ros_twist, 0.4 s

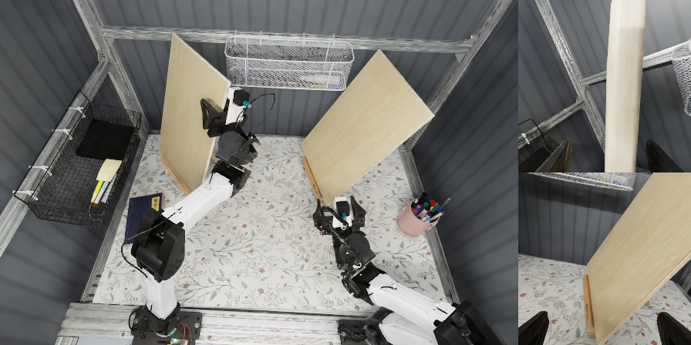R 323 -180 211, 100 6 -1, 6 -98 16, 91. L 500 183 424, 80 55 25, 60 -71 -36, 56. Camera -91 33 953, 57 2 -82, 5 -100 1

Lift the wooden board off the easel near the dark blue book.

right_twist: {linear: {x: 0.000, y: 0.000, z: 0.000}, angular: {x: 0.00, y: 0.00, z: 0.00}}
right_gripper: {position: 0.091}
left_twist: {linear: {x: 0.003, y: 0.001, z: 0.000}, angular: {x: -0.01, y: 0.00, z: 0.01}}
left_gripper: {position: 0.000}
